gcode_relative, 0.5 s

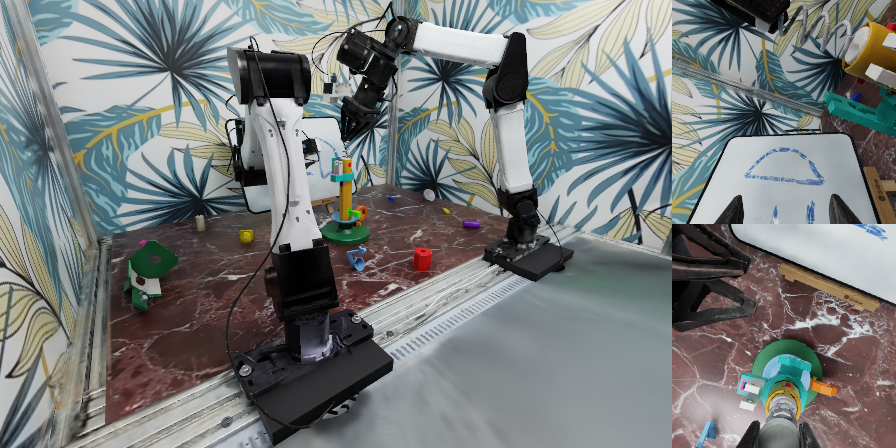R 335 -13 279, 44 22 -87, 42 -91 -2, 21. L 409 61 232, 20 -98 3, -35 -10 -93, 46. Camera -301 462 349, 77 -53 -36, -57 -82 0

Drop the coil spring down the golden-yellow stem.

T1 G91 G1 X-0.6 Y-1.1 Z-11.7 A-0.3 B0.2 C0.1 S0.0
